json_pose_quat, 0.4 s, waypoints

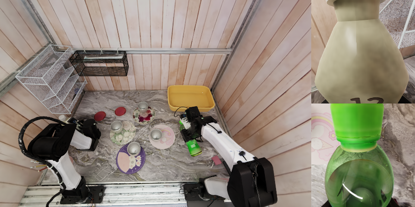R 266 -259 105, 22 2 -97, 33 -94 6, 57. L 338 453 108, 35 93 -8, 93 -36 -4, 58. Camera -51 -59 801, 64 -1 -77, -2 -100 0
{"right": {"position": [0.266, -0.259, 0.105], "rotation": [0.009, 0.979, 0.169, 0.112], "gripper": 0.057}, "left": {"position": [0.338, 0.453, 0.108], "rotation": [0.395, -0.613, -0.408, -0.550], "gripper": 0.058}}

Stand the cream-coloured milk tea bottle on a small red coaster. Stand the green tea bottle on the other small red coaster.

{"right": {"rotation": [0.009, 0.979, 0.168, 0.112], "gripper": 0.017}, "left": {"position": [0.350, 0.439, 0.187], "rotation": [0.388, -0.600, -0.420, -0.561], "gripper": 0.017}}
